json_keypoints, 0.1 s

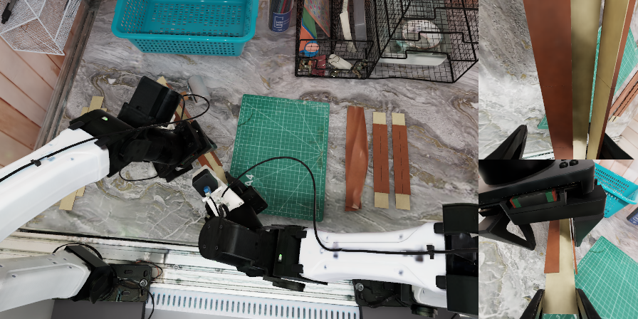R 184 57 113, 81 39 -44, 53 -80 27, 29. L 247 107 98, 20 -42 -88, 44 -77 47, 64. Camera -1 -3 721, 36 4 -93, 2 -100 -4
{"right": {"points": [87.3, 10.1, 166.3, 171.5, 76.2, 106.7, 197.5, 36.8, 119.9]}, "left": {"points": [223.1, 157.8, 204.2, 265.7, 75.1, 117.5, 228.5, 139.3, 78.5]}}

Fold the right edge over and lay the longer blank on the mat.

{"right": {"points": [95.0, -1.5, 165.5, 183.4, 60.3, 112.0, 193.7, 43.2, 113.1]}, "left": {"points": [223.1, 163.0, 190.2, 273.1, 69.2, 120.7, 241.3, 127.3, 69.7]}}
